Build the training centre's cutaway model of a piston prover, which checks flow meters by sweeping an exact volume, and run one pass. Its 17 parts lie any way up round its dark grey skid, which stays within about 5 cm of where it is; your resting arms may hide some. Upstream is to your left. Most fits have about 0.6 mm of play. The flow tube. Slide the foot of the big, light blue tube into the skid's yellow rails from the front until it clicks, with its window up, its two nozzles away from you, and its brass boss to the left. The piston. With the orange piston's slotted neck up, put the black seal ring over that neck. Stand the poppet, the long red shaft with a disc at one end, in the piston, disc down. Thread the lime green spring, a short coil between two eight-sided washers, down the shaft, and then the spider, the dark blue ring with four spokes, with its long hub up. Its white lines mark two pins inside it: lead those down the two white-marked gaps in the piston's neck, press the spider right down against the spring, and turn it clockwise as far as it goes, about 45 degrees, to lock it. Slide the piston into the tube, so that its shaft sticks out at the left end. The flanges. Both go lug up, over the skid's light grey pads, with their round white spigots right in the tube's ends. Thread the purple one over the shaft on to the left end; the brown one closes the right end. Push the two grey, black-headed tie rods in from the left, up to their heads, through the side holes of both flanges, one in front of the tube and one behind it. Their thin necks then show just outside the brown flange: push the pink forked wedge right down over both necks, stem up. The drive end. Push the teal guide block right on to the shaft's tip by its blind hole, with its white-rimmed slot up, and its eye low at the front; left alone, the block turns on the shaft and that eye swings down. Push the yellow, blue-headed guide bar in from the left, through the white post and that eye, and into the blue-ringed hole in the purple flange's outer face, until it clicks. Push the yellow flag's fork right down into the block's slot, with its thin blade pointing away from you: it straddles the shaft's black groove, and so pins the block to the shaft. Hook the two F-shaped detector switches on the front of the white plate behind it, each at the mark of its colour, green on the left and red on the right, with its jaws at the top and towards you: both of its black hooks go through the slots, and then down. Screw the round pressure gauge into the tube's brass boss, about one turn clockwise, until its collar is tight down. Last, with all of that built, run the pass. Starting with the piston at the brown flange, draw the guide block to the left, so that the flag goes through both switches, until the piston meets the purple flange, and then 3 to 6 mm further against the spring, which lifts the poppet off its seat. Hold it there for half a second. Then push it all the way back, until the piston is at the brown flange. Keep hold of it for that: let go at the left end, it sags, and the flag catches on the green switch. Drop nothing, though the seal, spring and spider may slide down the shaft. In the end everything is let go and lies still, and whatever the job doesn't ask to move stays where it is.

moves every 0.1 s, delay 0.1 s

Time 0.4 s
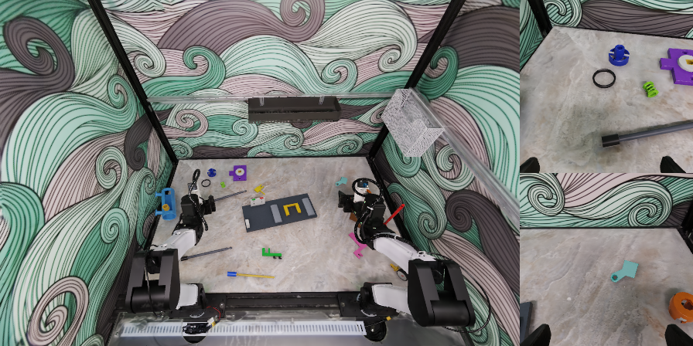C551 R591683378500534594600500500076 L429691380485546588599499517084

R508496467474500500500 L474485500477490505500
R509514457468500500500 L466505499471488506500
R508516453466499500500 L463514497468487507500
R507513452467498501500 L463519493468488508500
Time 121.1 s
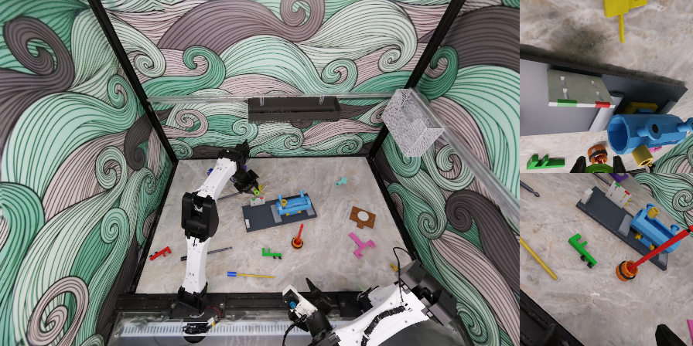C551 R526684287473548584572452551069 L492694382544590498574465558021

L533458458484495485500
L532457456483495485500
L530458457483495486500
L531459456482495486500
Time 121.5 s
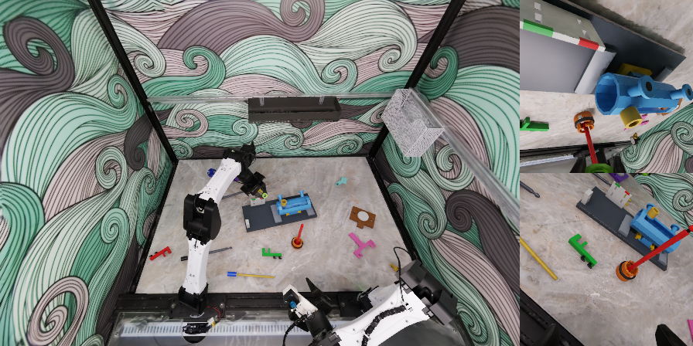C551 R526684287473548583572452551069 L502688373552584488568467565021

L531459455481495486500
L530461455481495487500
L530463453480495488500
L530467452479495489500
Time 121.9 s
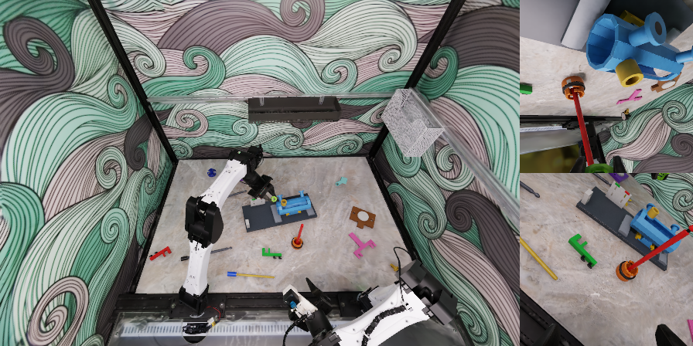C551 R526684287473548583572452551069 L511682364560577478564471571021

L529469453478495490500
L530471454478495490500
L531472455479495490500
L531473456479495490500
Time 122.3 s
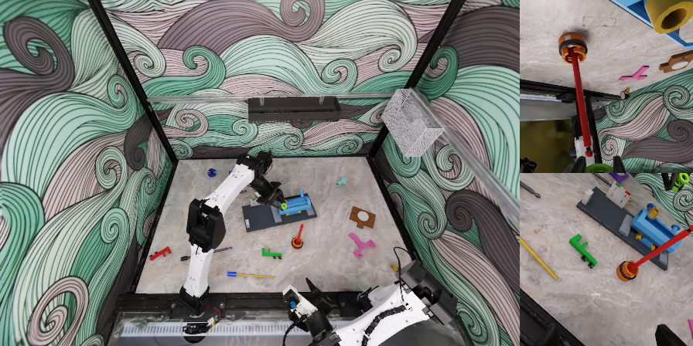C551 R526684287473548583572453551069 L520679352564569467560481578021

L523474468485496491500
L521475472486496491500
L519478474487497492500
L517480474487497493500
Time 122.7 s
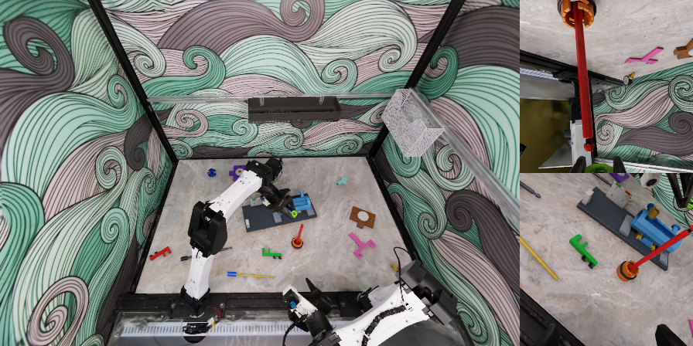C551 R526684287473548583572453551069 L528677343567562460558490581021

L516479475488498493500
L511479479491498493500
L509479481492498493500
L507480483493499493500
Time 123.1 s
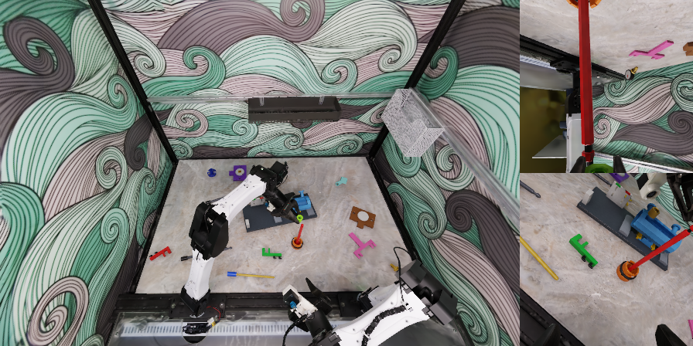C551 R526684287473548583572453551069 L533678339568559456557495582021

L507480483493499494500
L507481484493499494500
L507482482493500494500
L507482482493500494500
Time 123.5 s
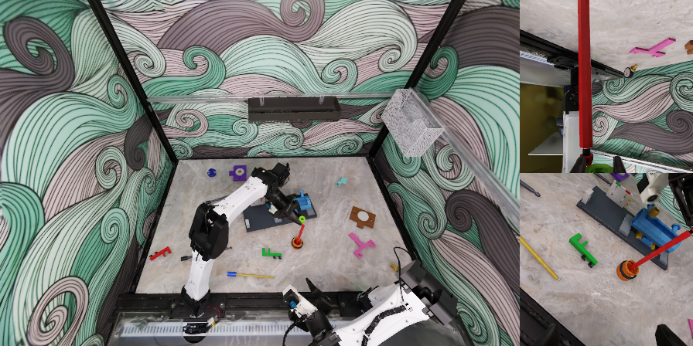C551 R526684287473548583572453551069 L535678338569557456555497583021

L505481483493500494500
L503481485494500494500
L501480487495500494500
L500479488495500494500
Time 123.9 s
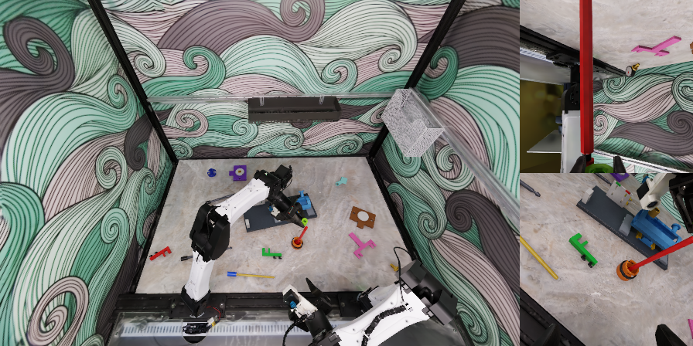C551 R526684287473548583572453551069 L537679336570556455555499584021

L499478488495500494500
L498478487495501494500
L498479487496501494500
L499481489496501495500
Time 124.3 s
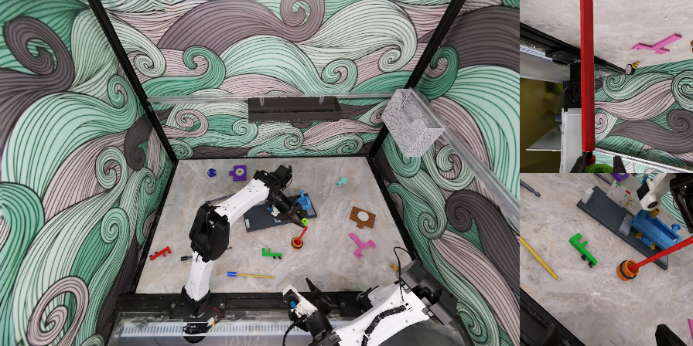C551 R526684287473548583572453551069 L537677335571553454555498584021

L499487492497500497500
L500496496497500499500
L500502498
L500503500
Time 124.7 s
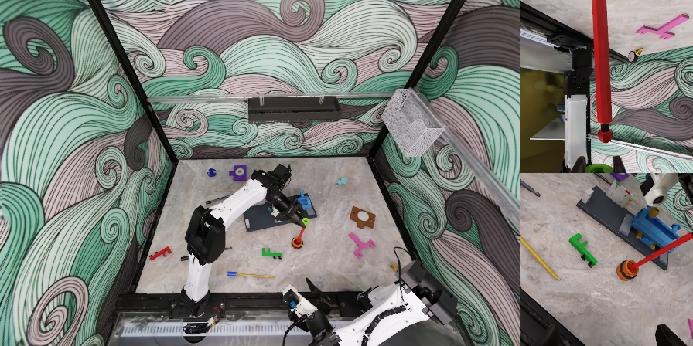C551 R526684287473548583572453551069 L537673333573550453555498584021

L500503500
L500503501
L500504501
L500503501
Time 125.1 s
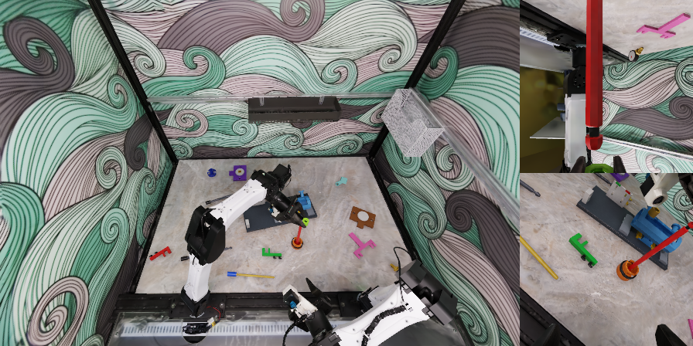C551 R526684287473548583572453551069 L537673333573550453555499584021

L500503501
L500504500
L500503500
L500503501
L500503501
L500503501
L500502501
L500503501
L500503501
L500503501
L499504503
L497505505500499501500
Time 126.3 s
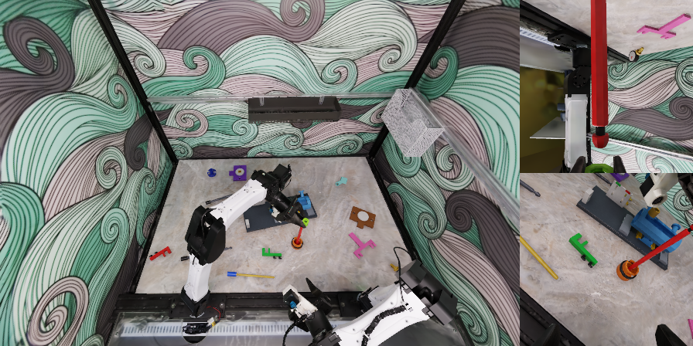C551 R526684287473548583572453551069 L537673333573550453555499584021

L496506507
L496505505
L496506505500499501500
L495508505
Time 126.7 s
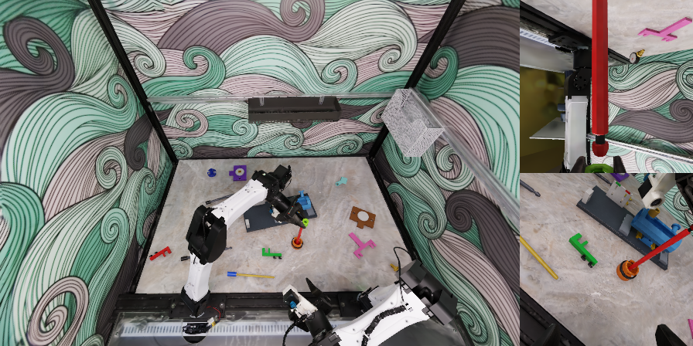C551 R526684287473548583572453551069 L537675333572550452555500583021

L495507505
L496506505
L498503506
L498502505
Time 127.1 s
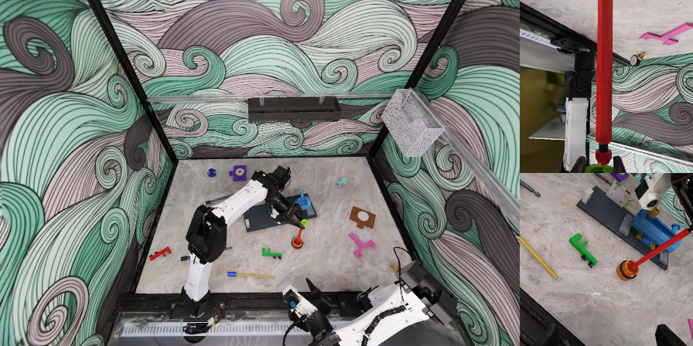C551 R526684287473548583572453551069 L536676333572550452555502584021

L498502505
L498502505
L498502505
L499502503
L500501502
hold
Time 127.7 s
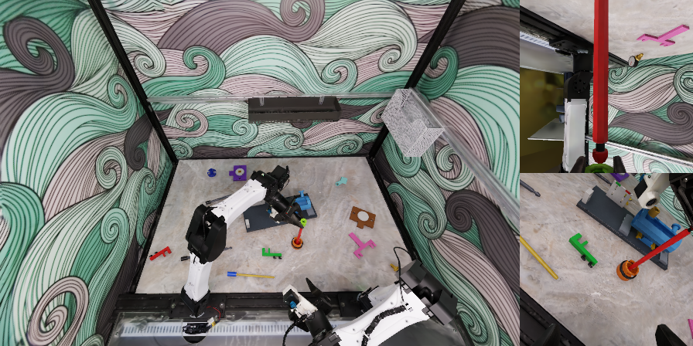C551 R526684287473548583572453551069 L535676334572550453554501584021

hold
hold
L500502500499499500500
L500504500
L500506500
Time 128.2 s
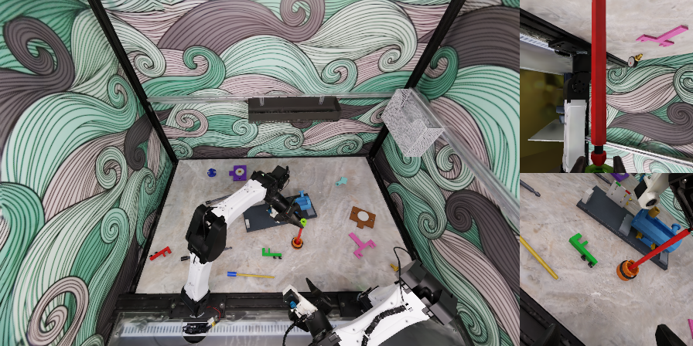C551 R526684287473548583572453551069 L535677334572550453554501584021

L500505501499498500500
L500502501
hold
L500496501
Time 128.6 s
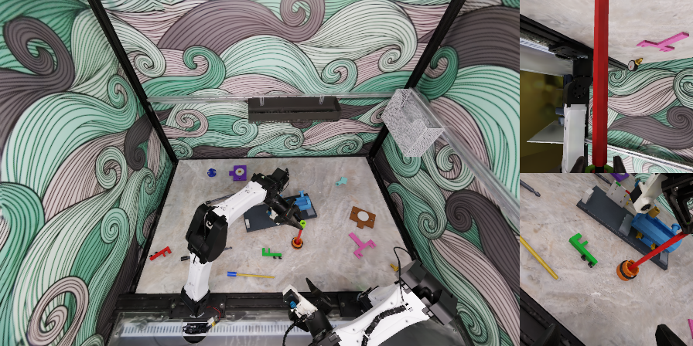C551 R526684287473548583572453551069 L535680334572550453554502584021

L500495500
L500495500
L499495499
L499495499
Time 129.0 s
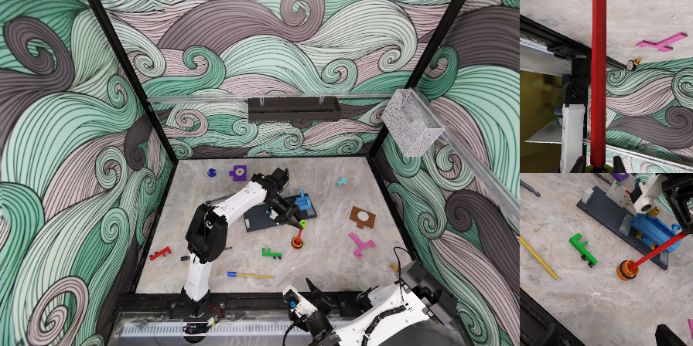C551 R526684287473548583572453551069 L536680335573550453553502585021

L499496499
L499495499
L500495499
L500495499
